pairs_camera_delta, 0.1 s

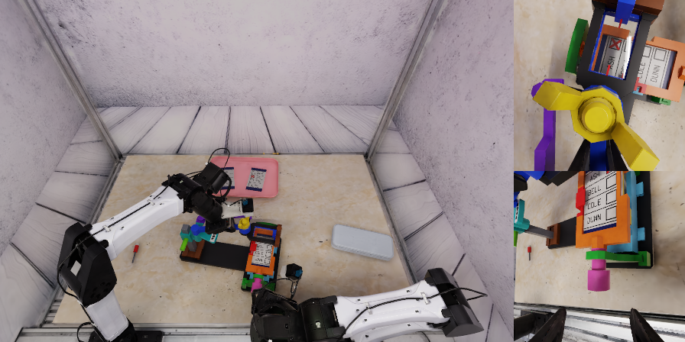R 22 336 714, -39 2 92, 81 47 34, 55. L -77 171 822, 46 56 69, 8 75 -65, 12. Camera 892, 0 -66 -75

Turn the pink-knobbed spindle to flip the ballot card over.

R: rotation rx=+0.1 ry=+0.1 rz=+0.1 grip=+1 | L: position x=+2 y=+2 z=-4 rotation rx=+0.0 ry=+1.5 rz=+0.9 grip=-3
